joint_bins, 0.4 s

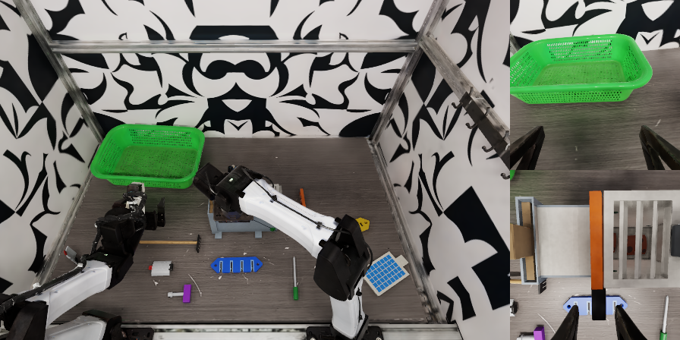R joints 51 110 104 -71 16 48, 294 -11 169, 34 0 -94, 2 -100 1, 32. L joints -12 69 20 32 -11 3, 356 259 141, 95 -1 -31, -4 -99 -10, 90. Camera -108 -57 884, 62 -1 -79, -1 -100 1

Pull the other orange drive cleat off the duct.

127 128 121 135 128 127 90 128 128 128 128 128 128 255
